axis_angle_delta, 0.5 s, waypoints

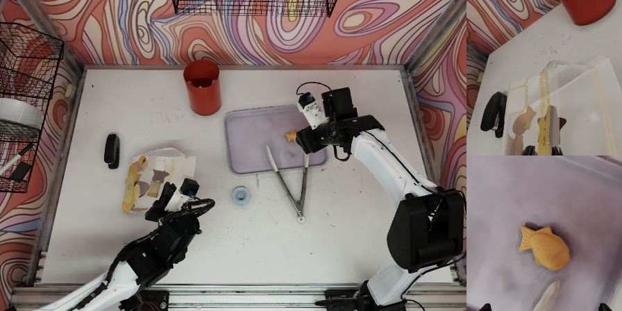R 442 -181 89, 39 22 -89, 49 -87 0, 69. L 275 198 136, 92 17 -35, -7 -81 -58, 13. Camera 34 34 906, 39 0 -92, 0 -100 0

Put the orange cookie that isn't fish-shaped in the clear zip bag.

right position: 2.5 1.5 -2.5; rotation: 0.26 -0.31 0.91 0.4; gripper: 7.0
left position: 0.0 0.0 0.4; rotation: -0.97 -0.13 -0.21 0.6; gripper: 0.0
